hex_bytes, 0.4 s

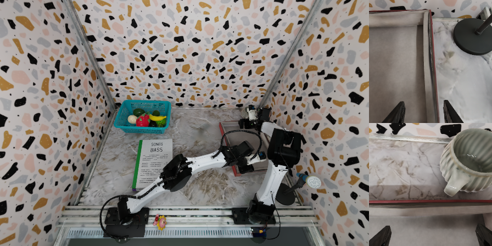R 448 791 688, -7 69 72, 99 0 10, 99. L 379 775 359, 75 66 4, 7 -1 -100, 45. Camera 862, 2 76 65, 100 -2 0

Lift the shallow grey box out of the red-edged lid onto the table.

8008008008008008000C481880384D7F68057F88F6
